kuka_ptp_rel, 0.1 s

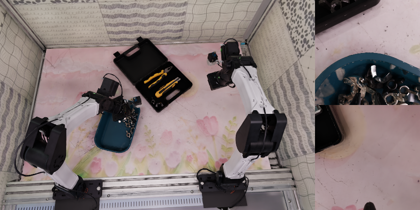R joints -1 105 92 -62 -4 -16, 403 -300 138, 24 7 -97, 25 -97 -1, 0. L joints -24 105 65 -32 23 54, 322 87 45, 9 -49 -87, -99 -15 -1, 17. Camera -8 -29 924, 38 -2 -92, -5 -100 0

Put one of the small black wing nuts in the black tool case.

L: PTP_REL {A1 0.08, A2 0.04, A3 0.01, A4 -0.03, A5 -0.06, A6 0.08}
